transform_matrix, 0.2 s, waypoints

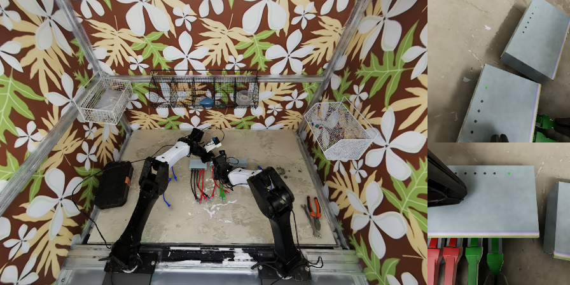R 439 -61 20, 62 8 -78, 12 -99 0, 6. L 505 -20 39, 8 -71 -70, -89 -36 27, 0. Camera -97 -48 886, 65 4 -76, 4 -100 -2
right matrix: 0.773 0.121 0.623 0.439 0.093 -0.993 0.077 -0.061 0.628 -0.001 -0.778 0.020; gripper: 0.006
left matrix: 0.446 -0.892 0.077 0.505 -0.602 -0.363 -0.712 -0.020 0.663 0.271 -0.698 0.039; gripper: 0.000

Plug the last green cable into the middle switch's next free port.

right matrix: 0.741 0.111 0.663 0.451 0.073 -0.994 0.085 -0.061 0.668 -0.015 -0.744 0.031; gripper: 0.000
left matrix: 0.491 -0.870 0.050 0.500 -0.620 -0.390 -0.681 -0.015 0.611 0.303 -0.731 0.010
